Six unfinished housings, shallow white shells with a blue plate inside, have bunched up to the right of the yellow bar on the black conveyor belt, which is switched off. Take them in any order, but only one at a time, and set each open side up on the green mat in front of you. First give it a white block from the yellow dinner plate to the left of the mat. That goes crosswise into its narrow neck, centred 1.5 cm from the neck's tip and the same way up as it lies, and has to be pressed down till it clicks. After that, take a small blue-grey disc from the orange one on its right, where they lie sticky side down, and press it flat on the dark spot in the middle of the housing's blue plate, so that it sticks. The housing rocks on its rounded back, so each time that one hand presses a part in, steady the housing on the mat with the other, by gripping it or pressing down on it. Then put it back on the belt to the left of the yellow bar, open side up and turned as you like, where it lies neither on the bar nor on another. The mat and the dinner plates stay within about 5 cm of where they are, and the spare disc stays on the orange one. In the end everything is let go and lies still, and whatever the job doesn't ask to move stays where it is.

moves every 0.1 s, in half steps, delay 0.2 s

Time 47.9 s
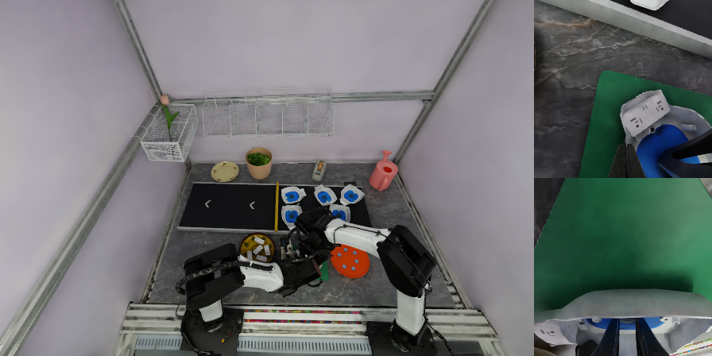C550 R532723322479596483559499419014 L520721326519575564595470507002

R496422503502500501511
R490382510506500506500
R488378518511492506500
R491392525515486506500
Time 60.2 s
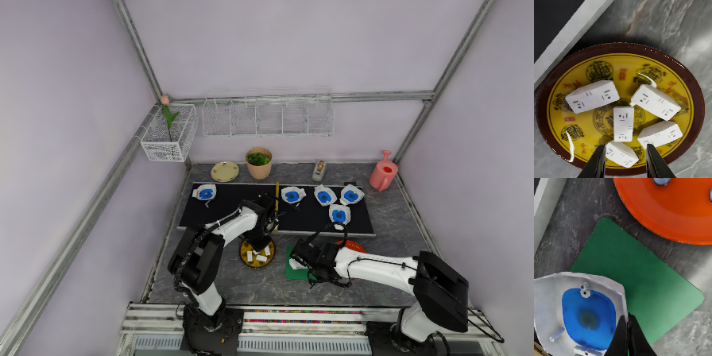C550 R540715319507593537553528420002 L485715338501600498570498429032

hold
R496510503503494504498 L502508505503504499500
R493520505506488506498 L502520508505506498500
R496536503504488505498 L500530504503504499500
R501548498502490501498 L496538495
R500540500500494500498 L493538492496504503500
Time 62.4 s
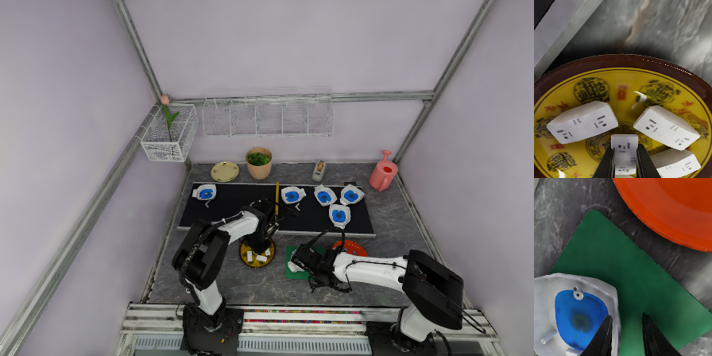C550 R540722319505592538558528423025 L485722338502600500569498427017

R488426518504472500500 L498426499
R502460517505444491495 L501412503
R502478522507422488495 L503408504
R501482528513400489500 L499434497
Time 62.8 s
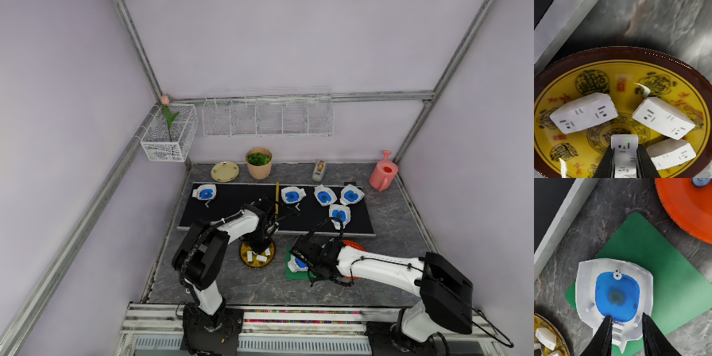C550 R537710322500592540564531429024 L485719338501600498569498427017

R495482534518384492500 L495460493
R489478537522372496500 L497474494
R481476540524366502500 L500476500
R477474538528368506500 L503476504
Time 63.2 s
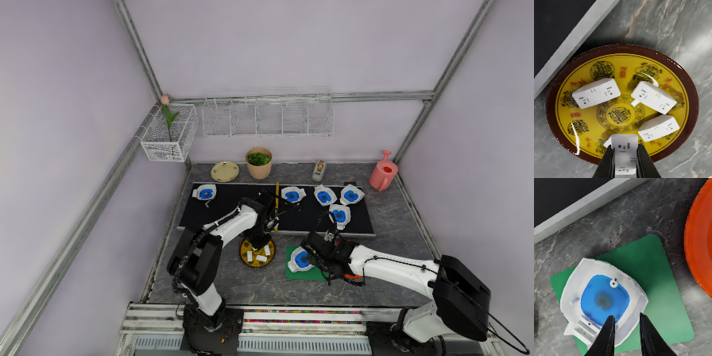C550 R542711325490592539590525465021 L485712338501600498569498427017

R476474537528368511500 L504476505
R475480534527388512500 L503478506505500496490
R473486533525406516500 L504482505
R473504520519434515500 L504492502
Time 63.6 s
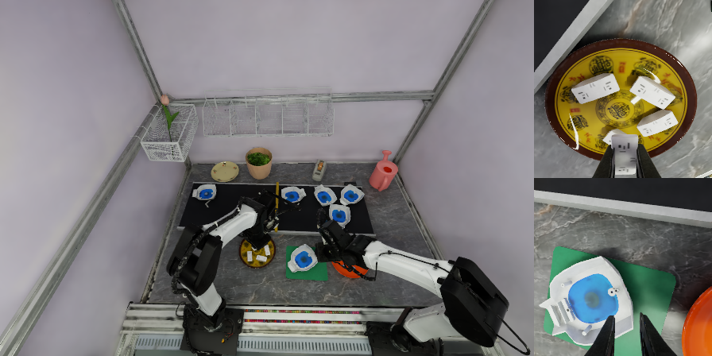C550 R545711331467589531593525528021 L485710338501600499569498427017

R479520509512458511500 L500498500
R483516502507476508500
R481502506506486510500
R482490513506492510500
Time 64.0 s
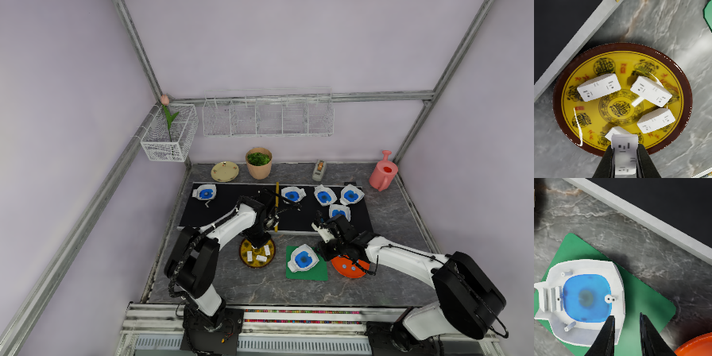C550 R544715332458587526582524551021 L485708338502600500568499427017

R484488512506496510500
R488490509504498509500
R488490509502498508500
R488490509502498508500
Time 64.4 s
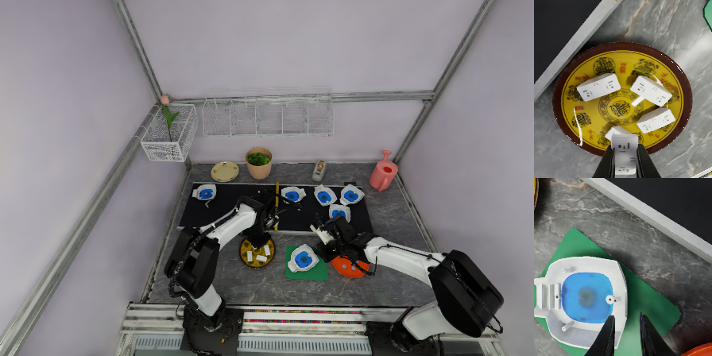C550 R544715333457587526581524554021 L485708338502600500568499427017

R489490508502498508500
R492492507502500505500
R494494506
R496496503
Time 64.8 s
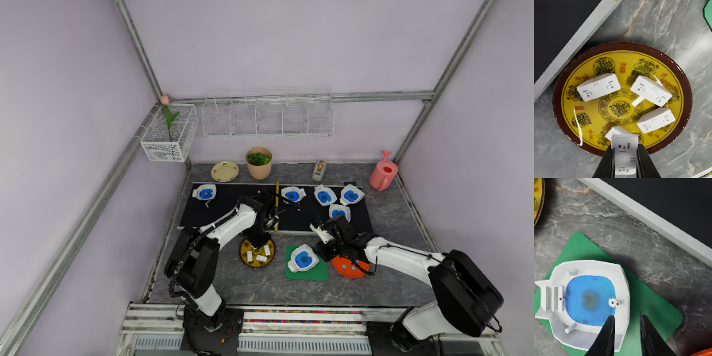C550 R543715333454585526579526555021 L485708338502600500568499427017

R498498504
R498496504
R498496504
R498496504
R498496504
R499496502
hold
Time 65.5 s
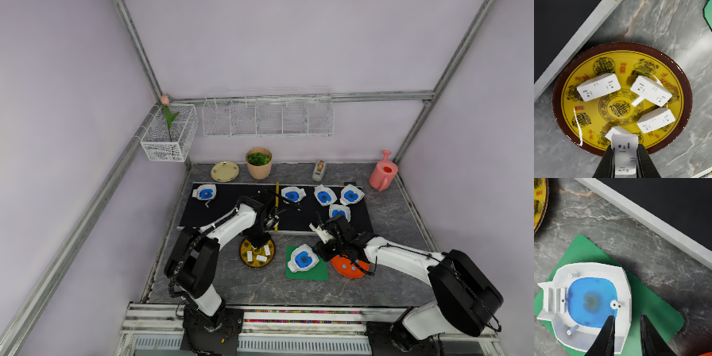C550 R542714334454585526579526555021 L485708338502600500568499427017

hold
hold
R497506505502504501500
R492510511504506502500
R492522507
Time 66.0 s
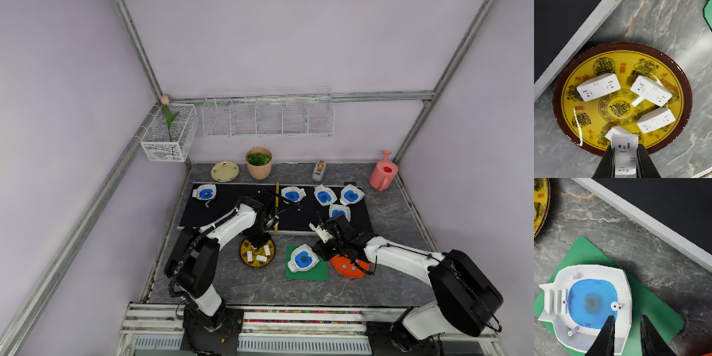C550 R542714334453584526579527555021 L485708338502600500568499427017

R495530502500504500500
R496530495
R499530490
R500530487
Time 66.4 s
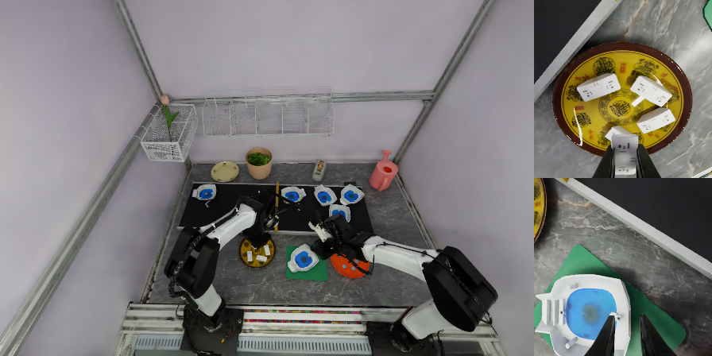C550 R541716336453583528580528553021 L485708338502600500568499427017

R500530487
R501528485
R501526485
R503520486
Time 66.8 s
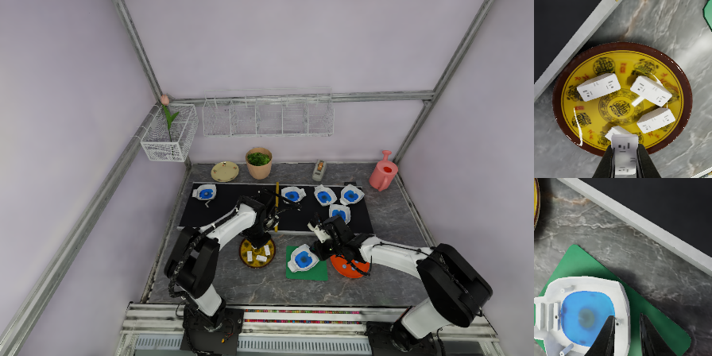C550 R540718336452584528580528553021 L485708338502600500568499427017

R502518488
R504516488
R505518487
R505518487
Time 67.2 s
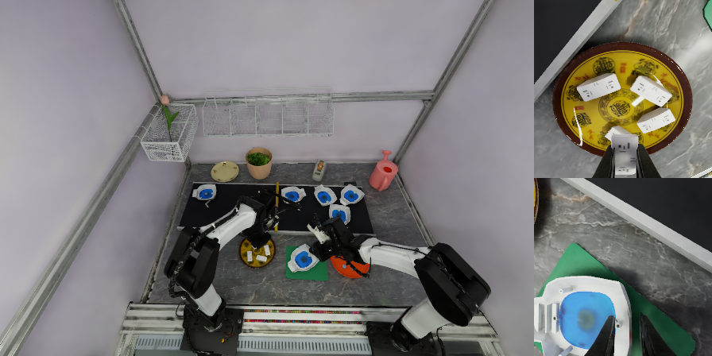C550 R540719335452583528580528553021 L485708338502600500568499427017

R505518487
R504514488497500496479
R503506495499500497479
R501502498501500498494
